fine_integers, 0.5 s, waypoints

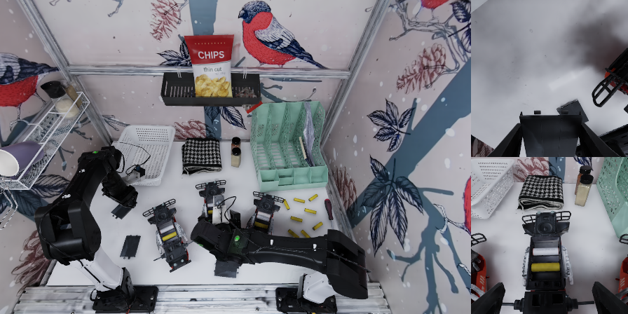R 230 4 170, 83 17 -52, 17 -98 -6, 86. L 298 354 125, -4 -5 -100, -48 -87 6, 54. Camera -117 -41 903, 64 -2 -77, 1 -100 3
23025,361,16999,-26279,-1814,-14596,8619,29797,35398,12533,29864,-7714,-370,5388

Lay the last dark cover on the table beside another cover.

22664,-18062,18164,-29657,5255,-7143,7176,29244,38405,2025,29016,-11960,-317,1302
